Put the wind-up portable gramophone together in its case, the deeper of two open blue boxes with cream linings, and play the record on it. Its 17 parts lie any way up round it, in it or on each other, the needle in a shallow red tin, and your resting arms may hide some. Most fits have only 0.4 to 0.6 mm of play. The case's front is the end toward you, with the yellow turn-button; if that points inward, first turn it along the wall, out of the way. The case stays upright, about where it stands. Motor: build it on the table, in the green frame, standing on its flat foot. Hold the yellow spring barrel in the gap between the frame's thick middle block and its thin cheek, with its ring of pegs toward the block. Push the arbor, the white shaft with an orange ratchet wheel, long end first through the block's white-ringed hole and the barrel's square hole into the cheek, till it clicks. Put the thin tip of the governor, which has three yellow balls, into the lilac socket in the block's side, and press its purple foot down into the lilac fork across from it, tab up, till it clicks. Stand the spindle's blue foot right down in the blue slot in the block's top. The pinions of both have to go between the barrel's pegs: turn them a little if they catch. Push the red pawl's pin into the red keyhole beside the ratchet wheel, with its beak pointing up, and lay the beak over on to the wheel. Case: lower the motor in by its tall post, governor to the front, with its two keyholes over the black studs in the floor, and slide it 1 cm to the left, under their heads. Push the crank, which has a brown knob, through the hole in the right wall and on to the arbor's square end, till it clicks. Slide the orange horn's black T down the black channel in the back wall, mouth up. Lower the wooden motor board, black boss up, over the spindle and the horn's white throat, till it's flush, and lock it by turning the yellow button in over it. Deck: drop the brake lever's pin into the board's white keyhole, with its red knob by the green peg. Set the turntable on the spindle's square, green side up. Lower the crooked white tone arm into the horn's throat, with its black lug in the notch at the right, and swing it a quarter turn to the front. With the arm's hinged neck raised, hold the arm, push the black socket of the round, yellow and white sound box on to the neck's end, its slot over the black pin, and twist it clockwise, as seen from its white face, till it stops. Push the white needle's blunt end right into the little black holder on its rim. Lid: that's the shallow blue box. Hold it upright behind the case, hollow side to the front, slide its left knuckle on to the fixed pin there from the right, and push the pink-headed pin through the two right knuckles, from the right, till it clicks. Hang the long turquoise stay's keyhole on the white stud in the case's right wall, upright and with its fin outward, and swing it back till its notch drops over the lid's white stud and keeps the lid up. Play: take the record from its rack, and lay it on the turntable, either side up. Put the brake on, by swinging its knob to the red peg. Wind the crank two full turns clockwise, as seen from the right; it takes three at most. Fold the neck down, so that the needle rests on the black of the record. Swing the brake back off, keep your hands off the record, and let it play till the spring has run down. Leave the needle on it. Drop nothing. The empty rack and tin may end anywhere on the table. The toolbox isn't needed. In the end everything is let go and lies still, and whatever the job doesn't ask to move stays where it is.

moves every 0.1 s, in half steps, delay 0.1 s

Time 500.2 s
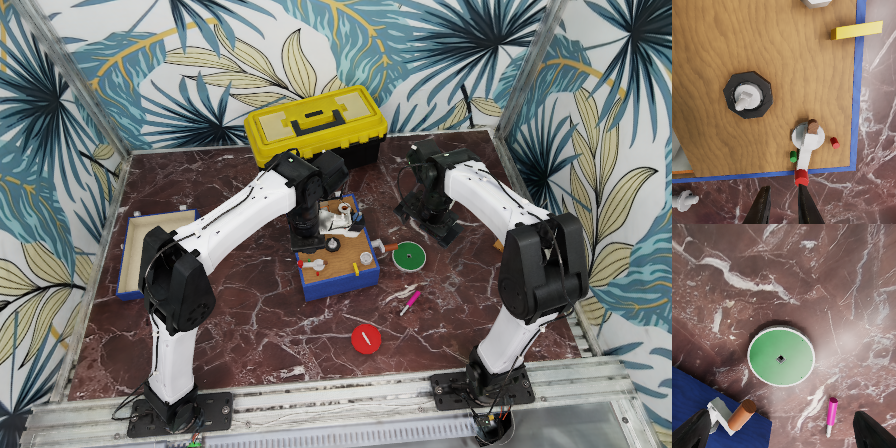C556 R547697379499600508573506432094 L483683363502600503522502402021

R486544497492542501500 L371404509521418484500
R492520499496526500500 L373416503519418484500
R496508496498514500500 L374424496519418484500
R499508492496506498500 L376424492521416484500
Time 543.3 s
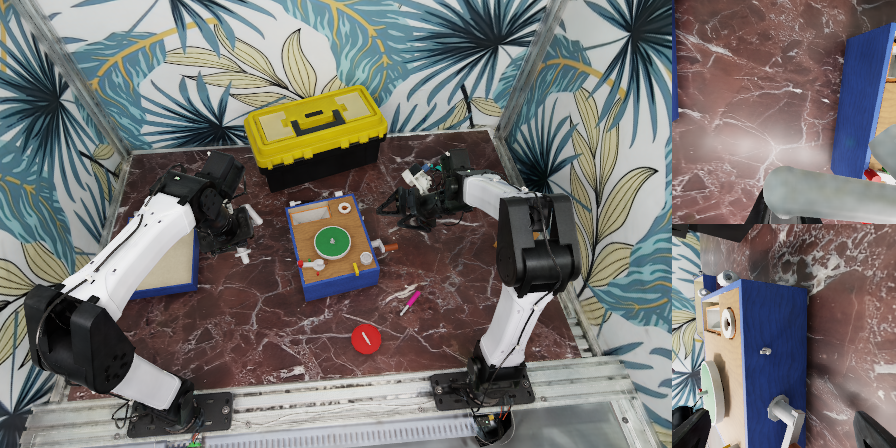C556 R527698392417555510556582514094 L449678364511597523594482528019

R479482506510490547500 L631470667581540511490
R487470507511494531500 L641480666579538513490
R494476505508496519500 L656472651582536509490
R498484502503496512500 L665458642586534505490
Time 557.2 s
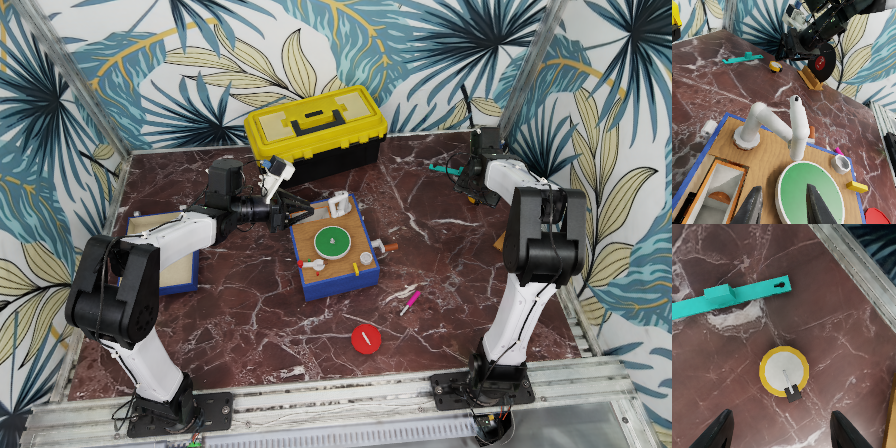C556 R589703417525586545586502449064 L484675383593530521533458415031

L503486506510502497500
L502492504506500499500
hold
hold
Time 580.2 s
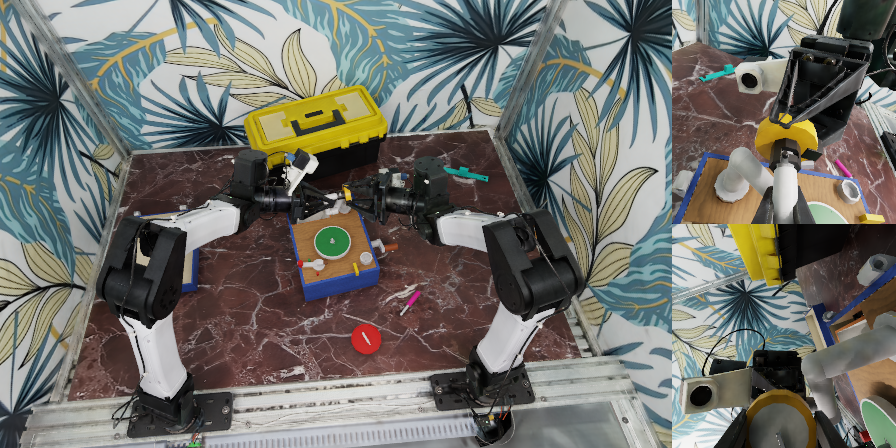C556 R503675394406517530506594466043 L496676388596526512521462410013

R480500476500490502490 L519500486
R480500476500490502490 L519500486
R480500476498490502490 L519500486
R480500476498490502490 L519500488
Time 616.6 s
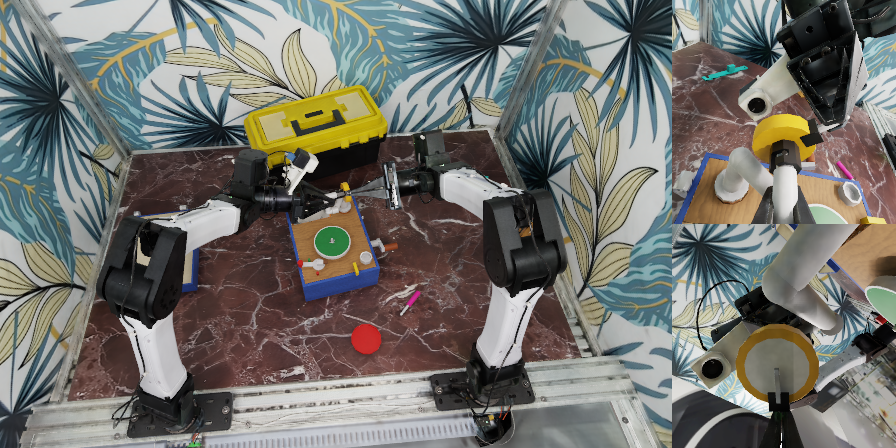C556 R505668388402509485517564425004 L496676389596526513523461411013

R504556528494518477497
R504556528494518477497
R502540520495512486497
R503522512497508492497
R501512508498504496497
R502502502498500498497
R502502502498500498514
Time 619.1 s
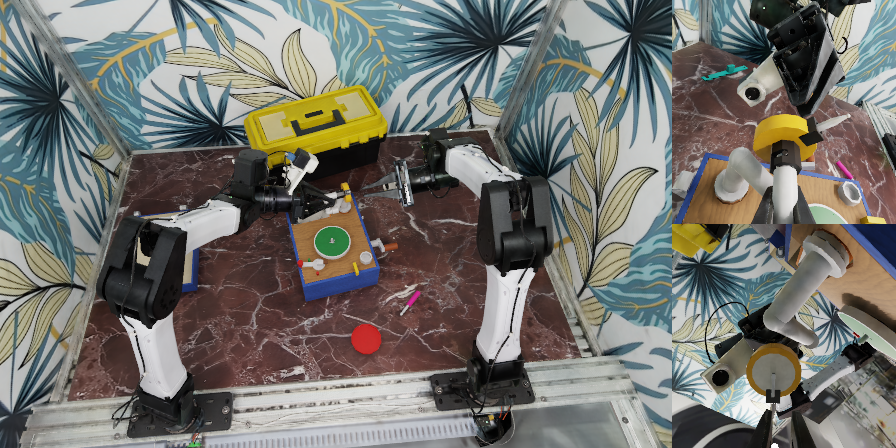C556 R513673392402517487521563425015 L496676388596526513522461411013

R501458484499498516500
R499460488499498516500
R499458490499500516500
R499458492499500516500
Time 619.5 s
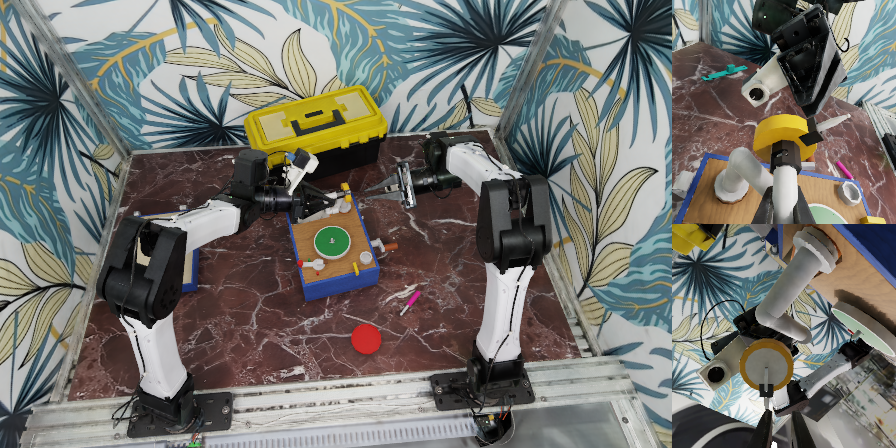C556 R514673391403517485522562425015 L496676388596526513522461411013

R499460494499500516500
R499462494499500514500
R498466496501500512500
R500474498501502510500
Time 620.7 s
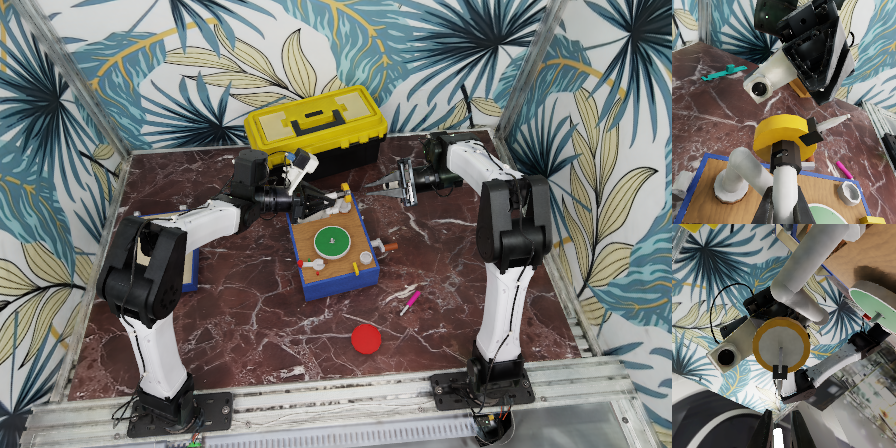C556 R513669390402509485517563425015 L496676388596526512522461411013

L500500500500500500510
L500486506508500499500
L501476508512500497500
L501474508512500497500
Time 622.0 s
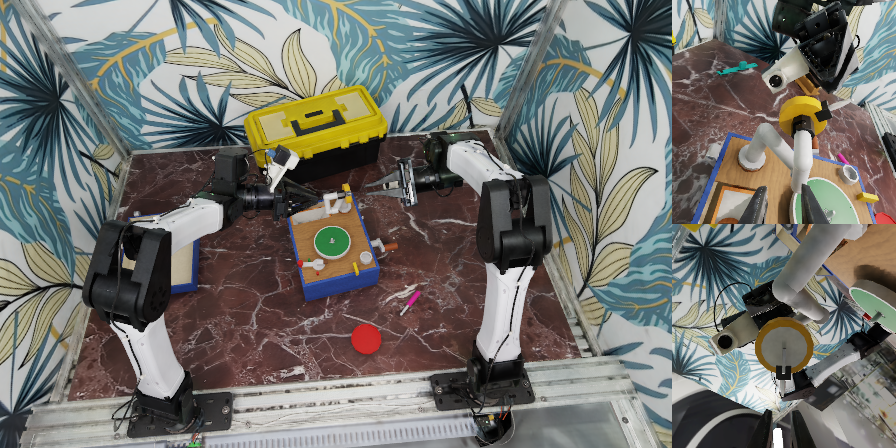C556 R513668390402510485517563425015 L484674390595528517528458414025

L404548518431446514500
L398550516427440514500
L393550513427436512500
L389548505427432512500
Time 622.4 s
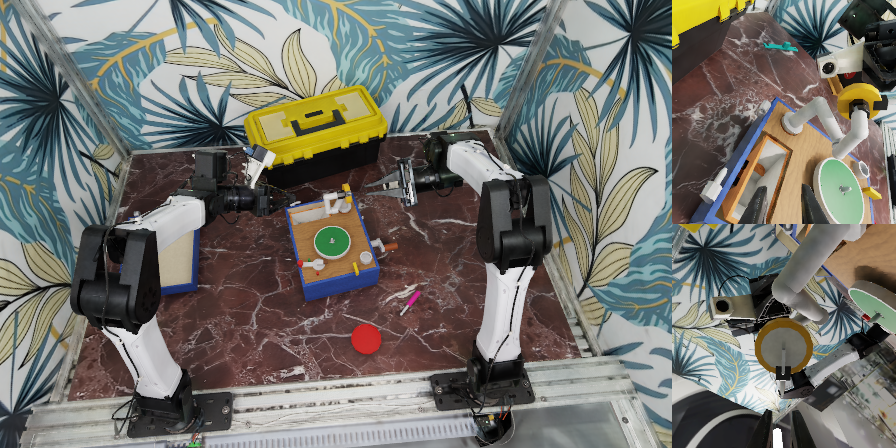C556 R513669390402510485518563425015 L471680394587540529549438439025

L386546499429430510500
L385546488429430510500
L381548480429428508500
L380548468429428508500
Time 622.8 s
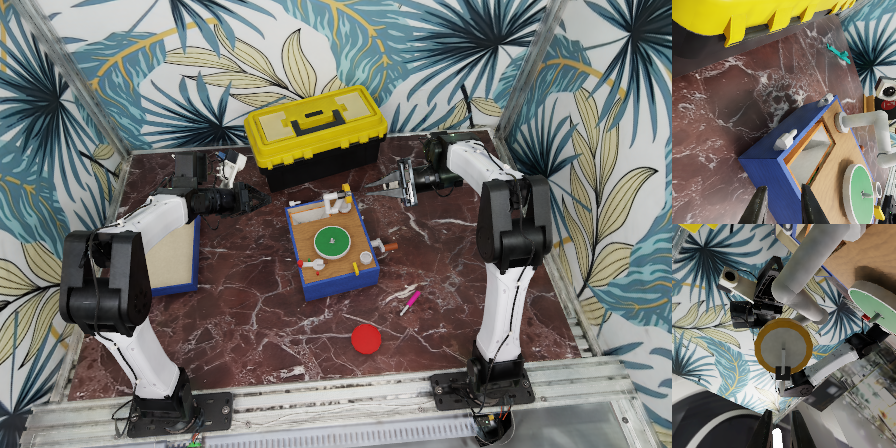C556 R513669390402510485518563425015 L455687397573555540566428479025

L381546460431426508500
L382542450433426508500
L382540444435424509500
L383538432435422509500
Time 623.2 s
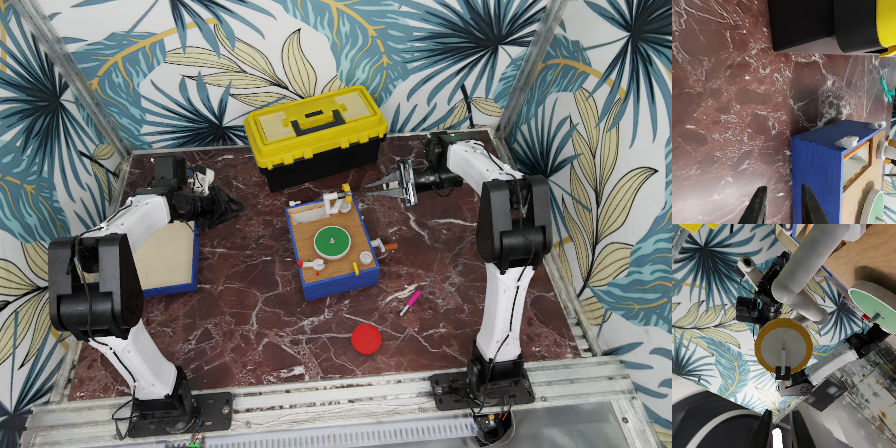C556 R513669390402510485518563425015 L437693394556571543568431524025

L386536424437422509500
L389532412437422509500
L390530403437420509500
L393528391437420511500
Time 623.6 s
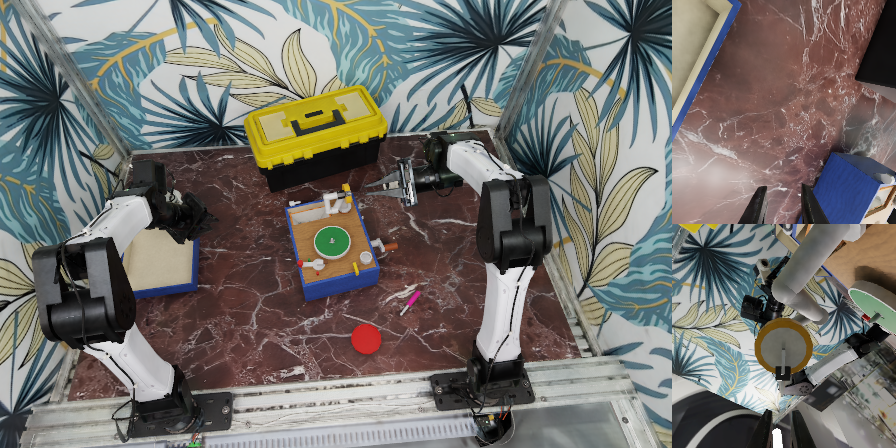C556 R513669390402510485518563425015 L421698387538583540554445564025

L397526383437418511500
L404520374439418513500
L407516366439418515500
L414510354439418515500
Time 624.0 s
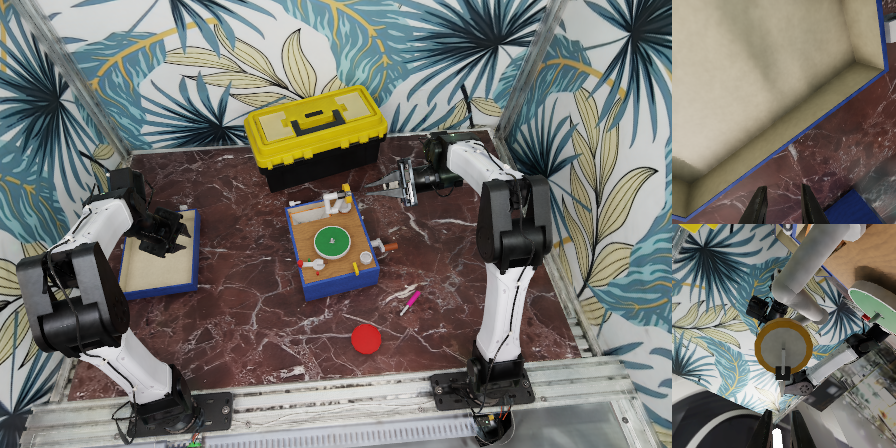C556 R513669390402510485518563425015 L405701375522593529527466590025

L416506349436418517500
L437504362445432515500
L456500380453446512500
L477498410465464509500
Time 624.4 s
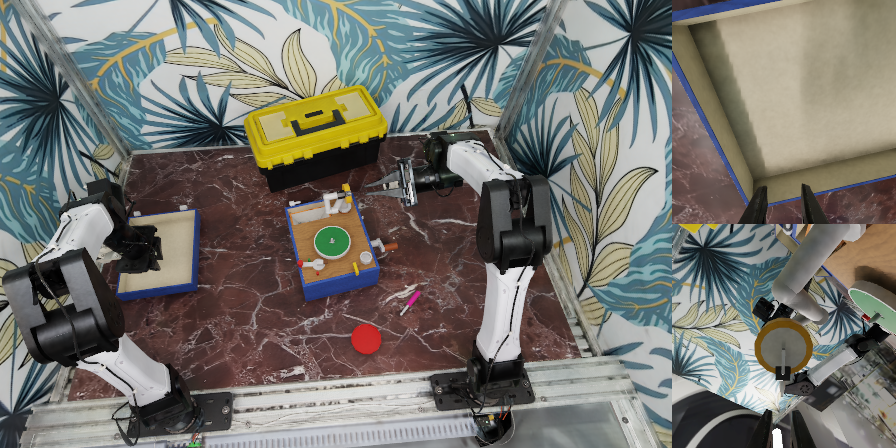C556 R513669390402510485518563425015 L393701361508599514494487599025

L490498431473478506500
L497498446480486504500
L498500452482490502500
L498500454484492503500
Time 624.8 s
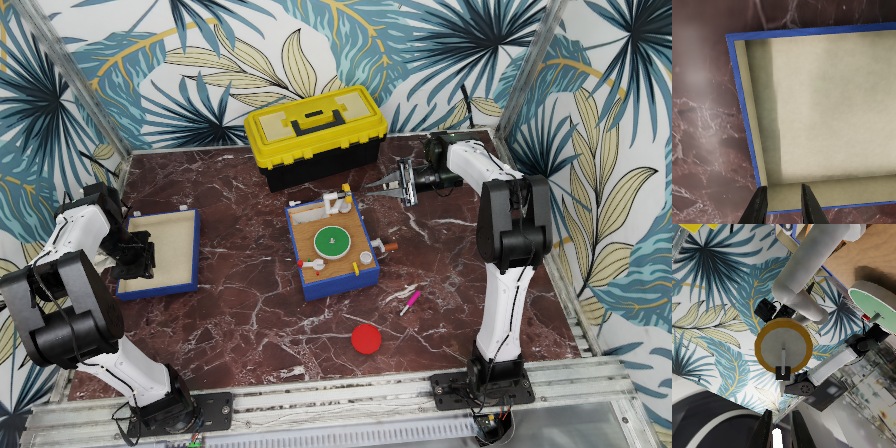C556 R513669390402510485518563425015 L391701356504600508485492599025

L500500454484492501500
L499498460486494501500
L500498472490496499500
L501500484494498500500
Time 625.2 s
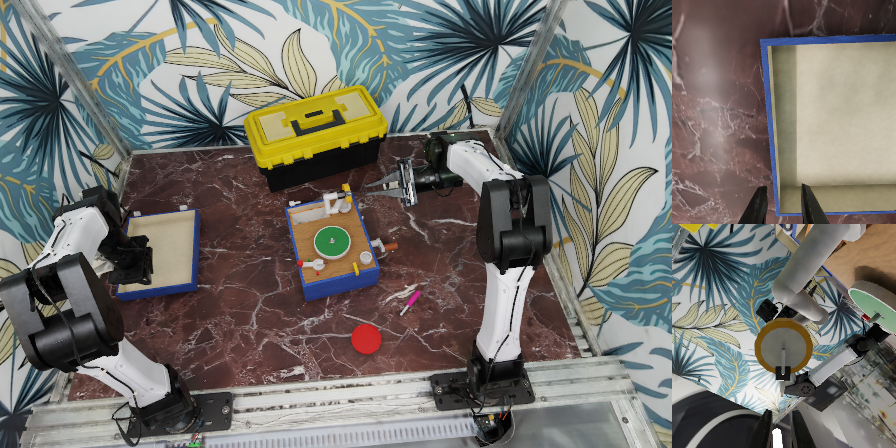C556 R513669390402510485518563425015 L390701352503600503483497598025

L501502492
hold
hold
hold
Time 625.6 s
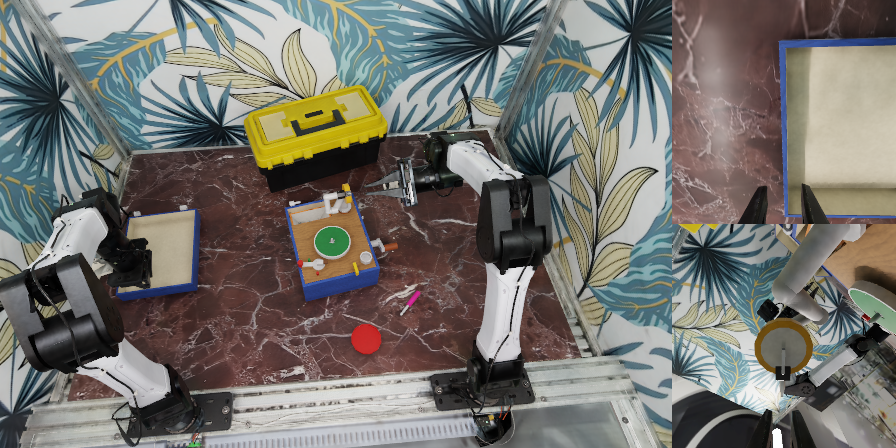C556 R513669390402510485518563425015 L391701350503600501482500598025

hold
L500522502
L500540500
L498550502
L495538510
L493534515
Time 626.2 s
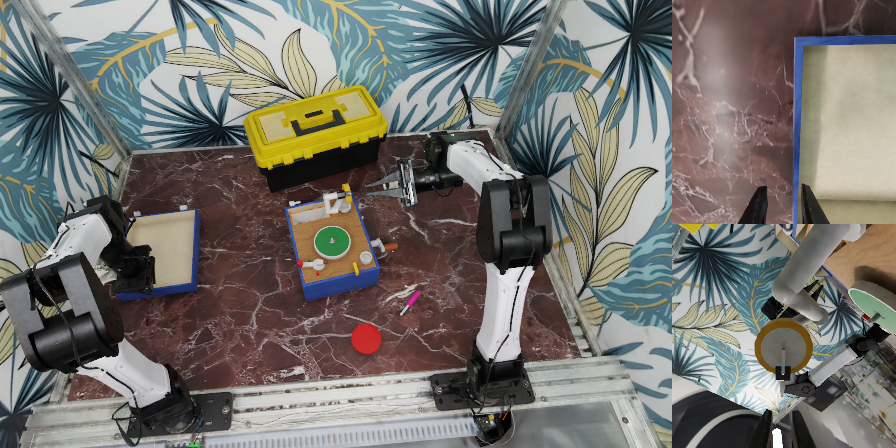C556 R513669390402510485518563425015 L391705348504600500481501598025

L495536514
L495538510
L495538508
L495530508
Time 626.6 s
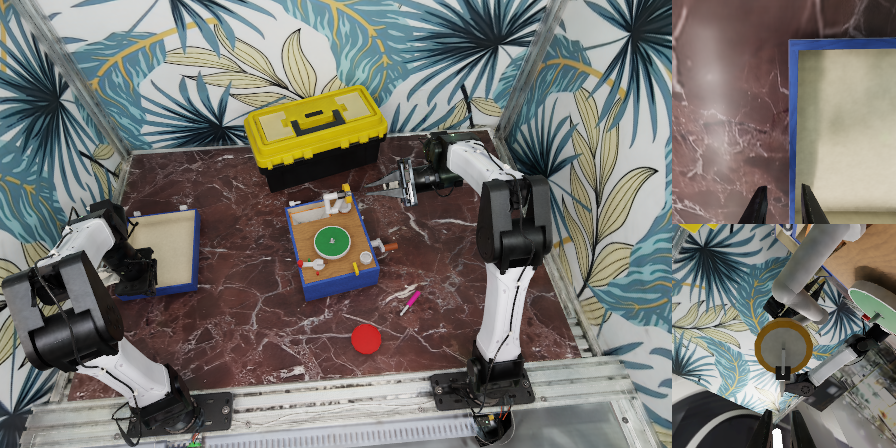C556 R513669390402510485518563425015 L391709349503600502481499598025

L497528508
L497528508
L498532506
L498532506
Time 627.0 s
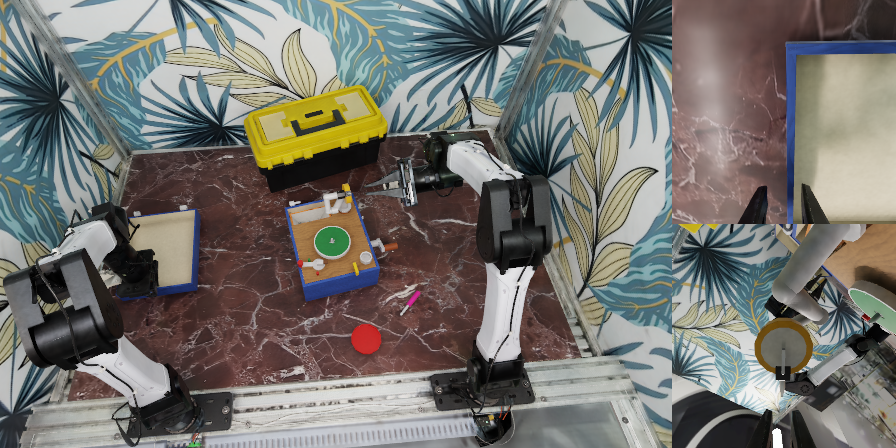C556 R513669390402510485518563425015 L391711349503600502481498598025

L498526506
L498520506
L500516506
L500516504
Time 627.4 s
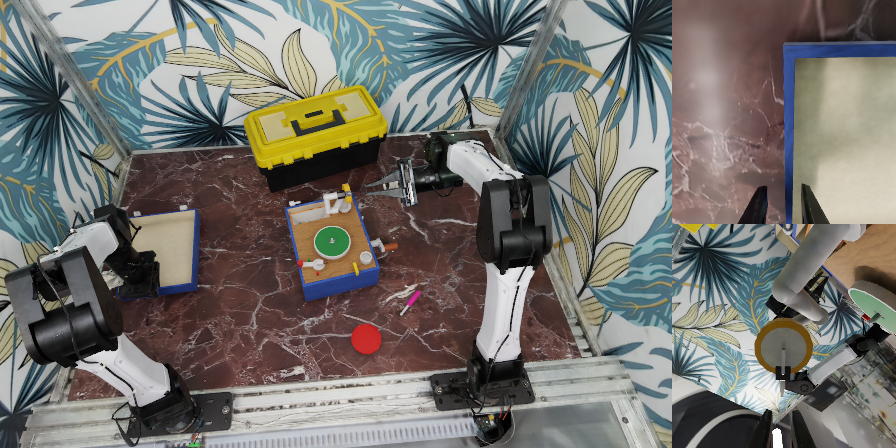C556 R513669390402510485518563425015 L391713350503600503481498598025

L500516502
L500516502
L500514502
L500508502
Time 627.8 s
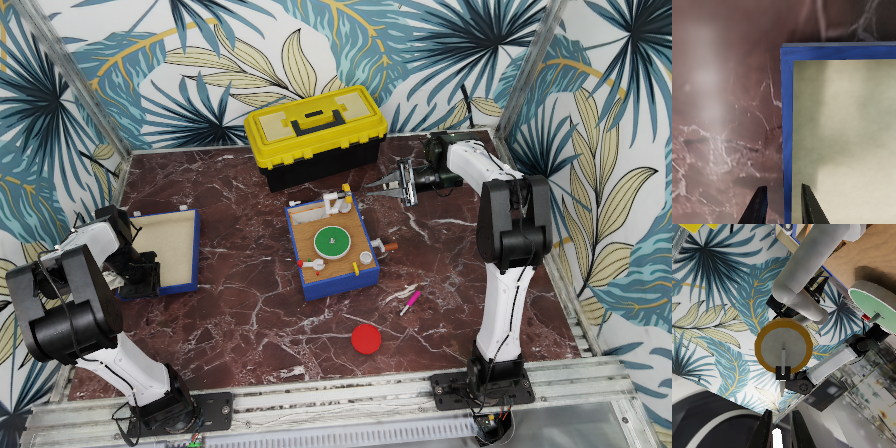C556 R513669390402510485518563425015 L390714350503600502481499598025

hold
hold
hold
L500500500500500500483
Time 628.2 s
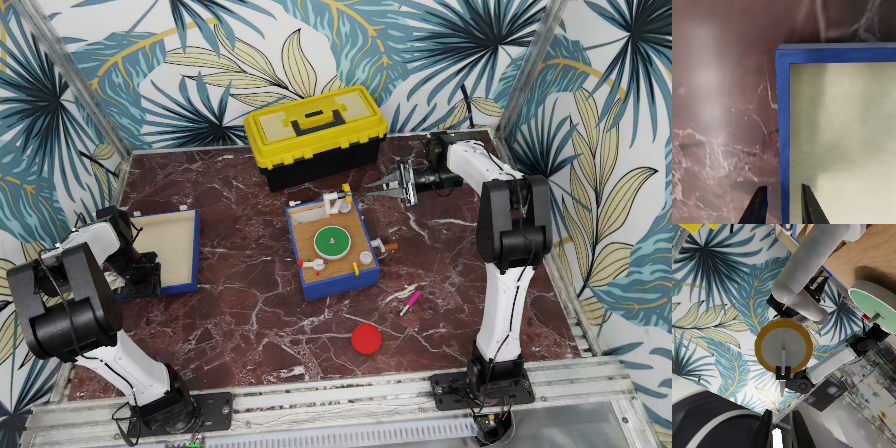C556 R513669390402510485518563425015 L390715350503600502481499598025

L500500500500500500483
L500500500500498500492
hold
hold
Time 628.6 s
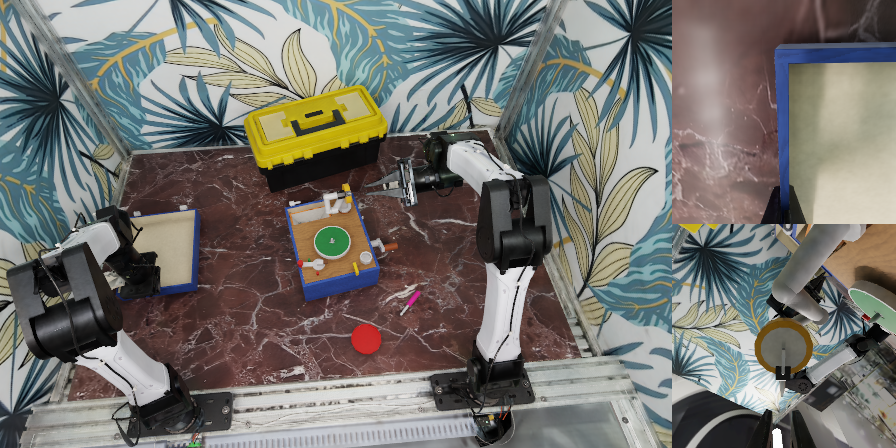C556 R513669390402510485518563425015 L390715350503600502482499598004

hold
L502500500500500500496
L502500500
L502500498
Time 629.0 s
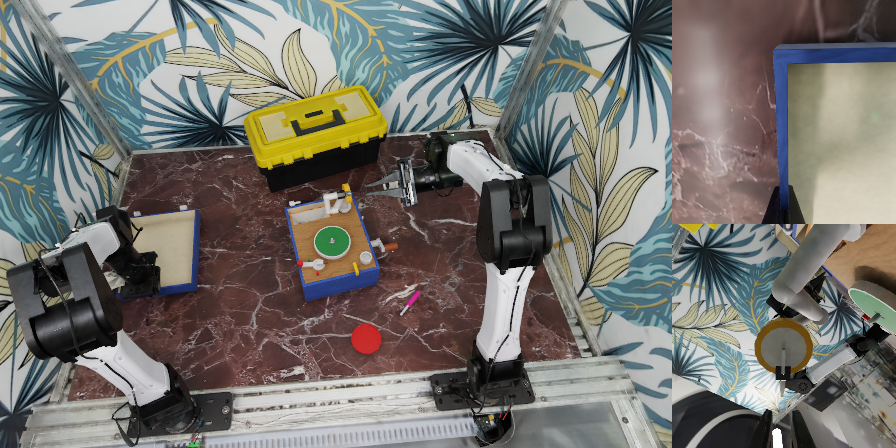C556 R513669390402510485518563425015 L390715350503600502482499598004

L502500498
L500500500
hold
L500500498
hold
L500500500
R503498488511498489500 L500480502500502500497
R506494476524494478500 L500460504500506500497
R515492461543488463500 L490454525500532500497
R524492450556482451500 L480450548500560500497
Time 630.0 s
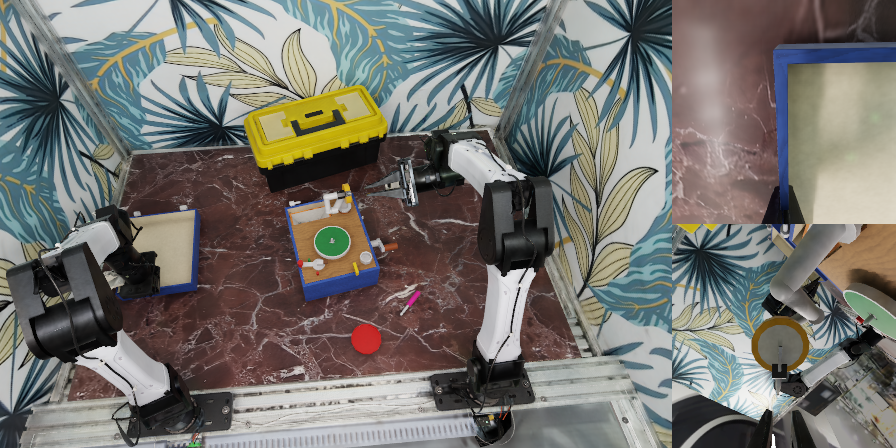C556 R514668389402516485522567429015 L390714350504600501483500599004

R535496447563480441500 L472460570504582502497
R545504448565480437500 L470476576504594502497
R554510454564480433500 L472484570502600502497
R562514459564480431500 L474484570502602500497
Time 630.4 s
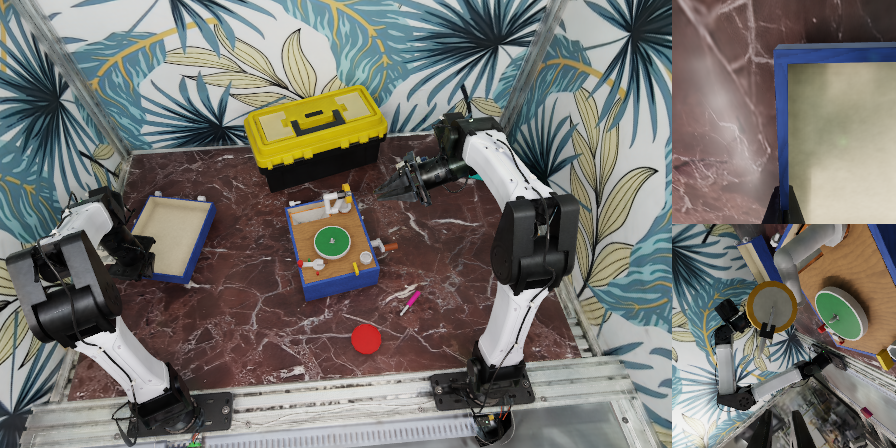C556 R519662382411545489545577455015 L386710360504600500517499599004

R571516464560482427500 L474486574504604500497
R579514468560484425500 L476486574504606500497
R589508471558486425500 L480490573504606502497
R596506476557488422500 L482492571504606500497
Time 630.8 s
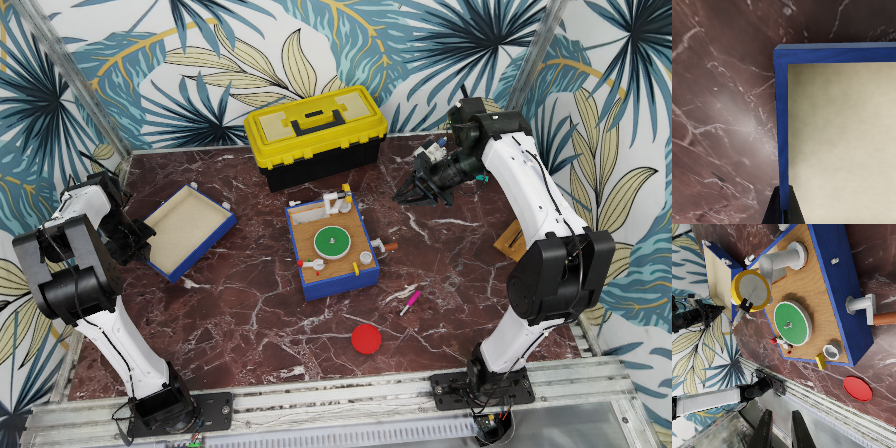C556 R529658376431572504571569485015 L382710370503600498560499580004

R606498479555492420500 L482496569504606500497
R612492481553496418500 L482498569504606500497
R620480480553500418500 L487498557504590500497
R626470480551502416500 L494496546502572500497
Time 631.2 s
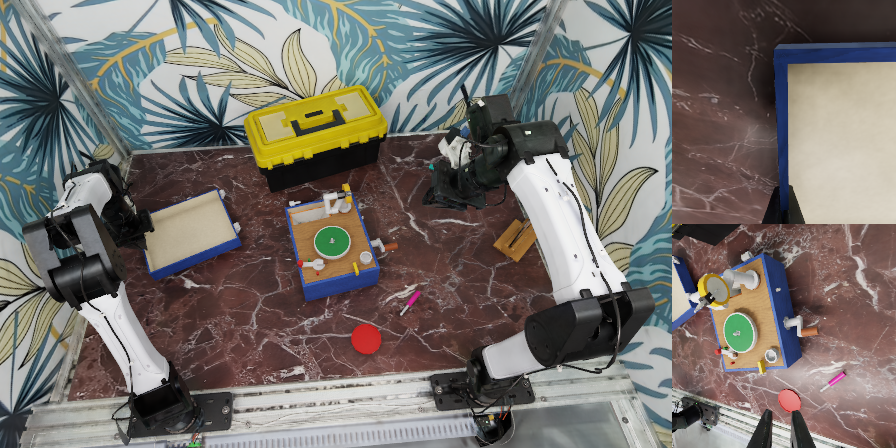C556 R543652371459587528591541505015 L378711380502600497590499543004

R610474485540504427500 L501490530502548498497
R589482491529504440500 L504488520504530498497
R558502503513504459500 L505488514504518496497
R533516511502502472500 L505488514504510498497
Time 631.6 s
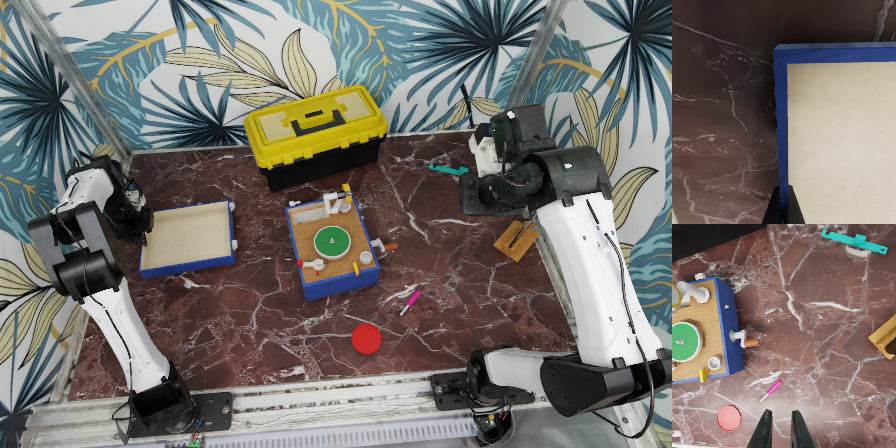C556 R557644366486586549599511509015 L377712382501600496598500522004

R517520515498500482500 L505488514504508498497
R509520515497500488500 L505488516506506499497
R505520514497500492500 L505490516506504499497
R503520514497500492500 L505494512
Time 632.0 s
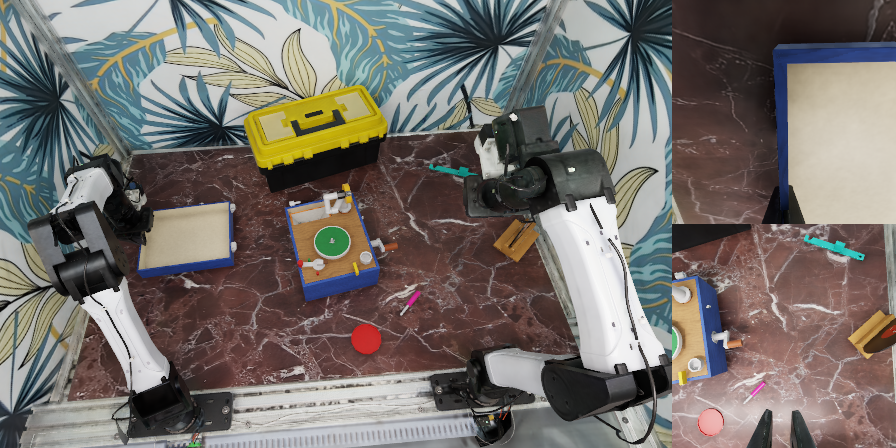C556 R560644366492586550600505509015 L377711383500600496598500519004

R501516514499500494500 L505496510
R499508512 L503498506
R499500510 L504498504
R499496508
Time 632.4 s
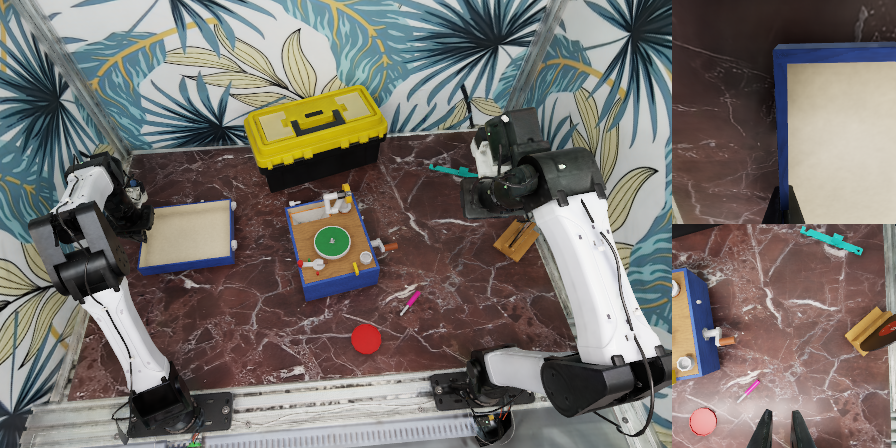C556 R561647366495588548600501509015 L378710384501600498598499518004

R498496506
hold
hold
hold
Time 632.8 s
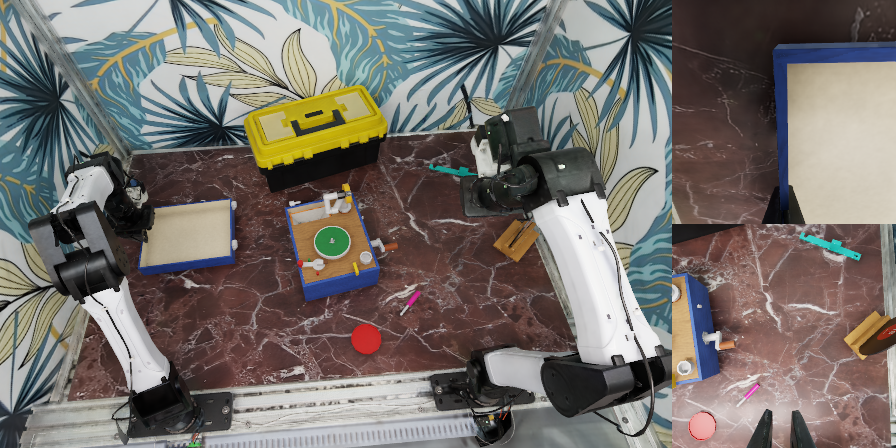C556 R560646367495587549600501509015 L378710384501600498598499518004

hold
L498506500
L498512500498500500497
L498518500
L498524500
L498520500
L498520500498500500497
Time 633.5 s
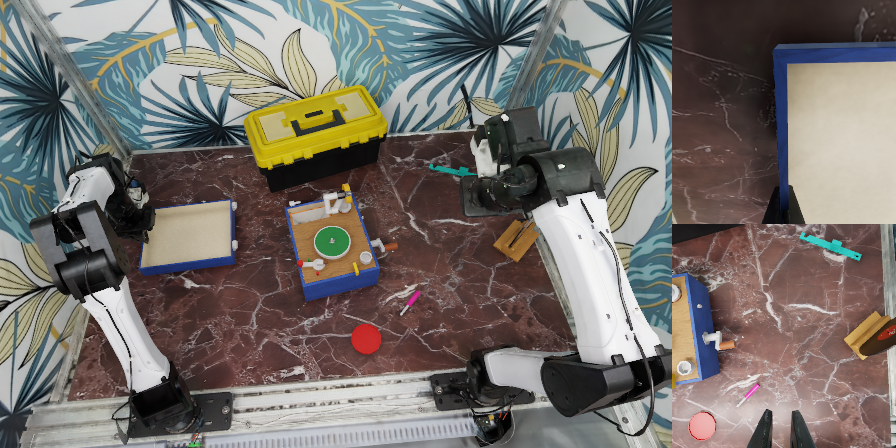C556 R560646367495587549600501509015 L378712384502600498598499518004

L500522498
L500524496
L500526494
L503522492
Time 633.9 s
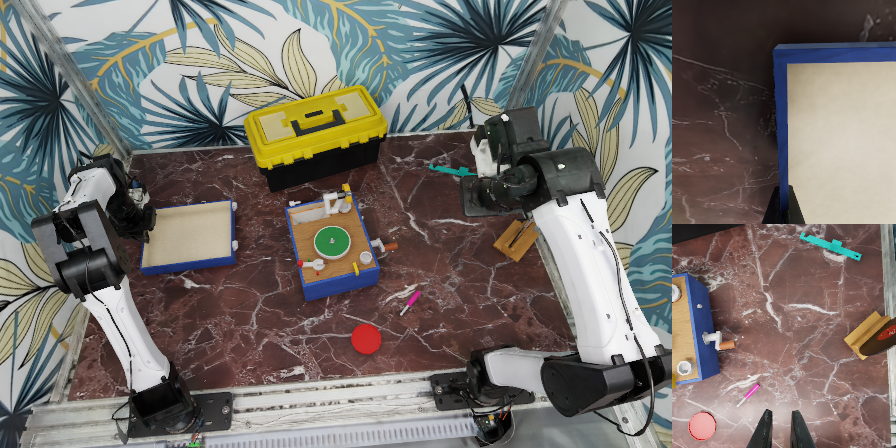C556 R560646367495587549600501509015 L378713385501600498598499518004

L503520490
L503520488494500498497
L503518488
L503518488
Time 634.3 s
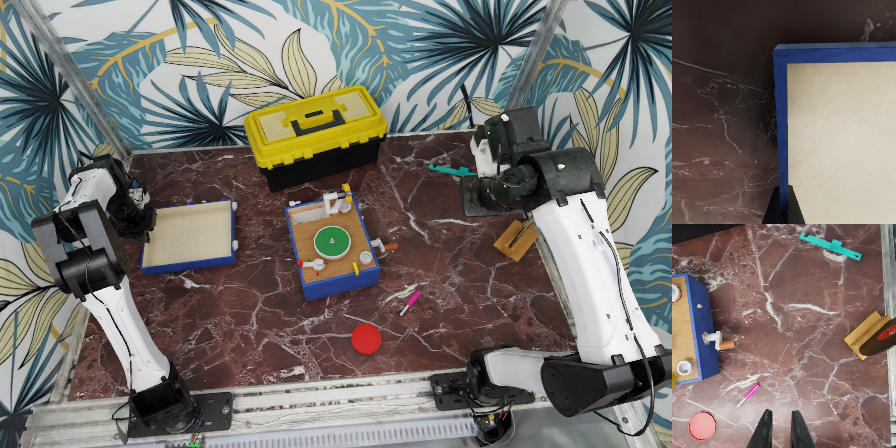C556 R560646367495587549600501509015 L378714386502600499598499518004

L501516490
L501516488
L499514490
L499512490
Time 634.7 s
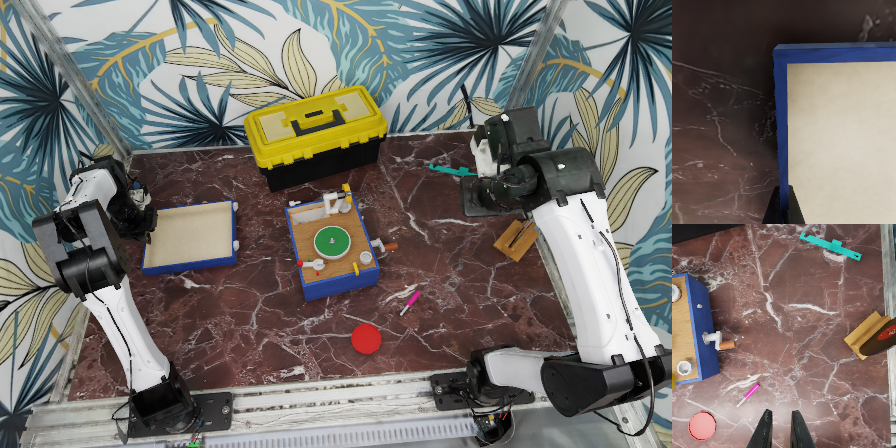C556 R560646367495587549600501509015 L378714385503600499598498518004

L500500500500500500497
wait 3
R492514501497486494500 L500500500500500500514
R486528503493474485500 L498500500500500500509
R474550502490454475500 L498500500500500500506
R468570501487438465500
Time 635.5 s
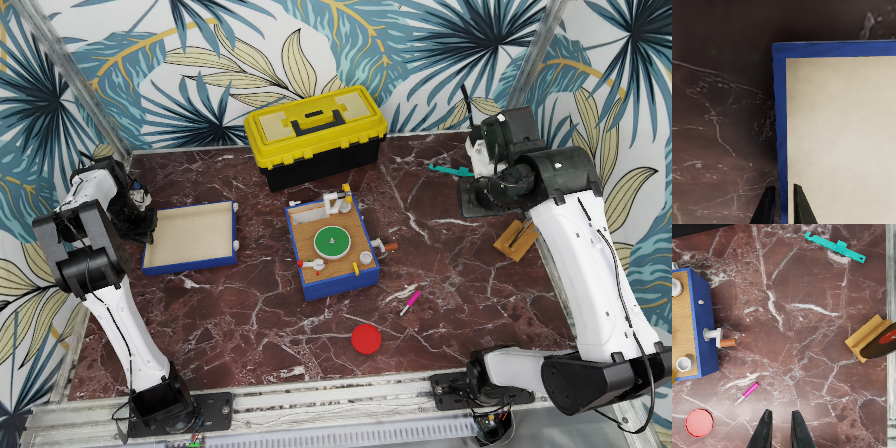C556 R558648367494588548599499516015 L378715385503600498598498518014

R466580501485428461500 L498482502
R468578503487424459500 L498466500
R472576502489422459517 L514444499502486498500
R472576496489422459517 L528426502504472496500
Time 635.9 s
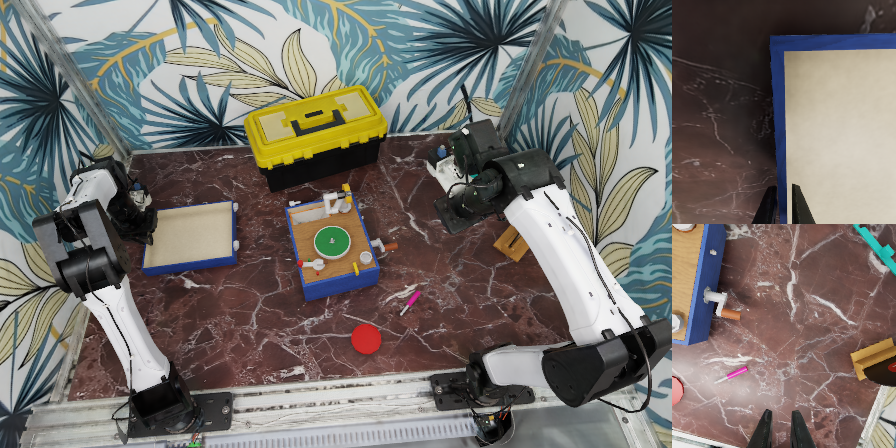C556 R551659366493593537586487549018 L379715385503600497598497518013

R475576492489420459509 L552428500504448494500
R477576488489420461500 L574430500507430491500
R479576484489418461500 L589434497509416489512
R481576482489418463500 L593442490507408485512
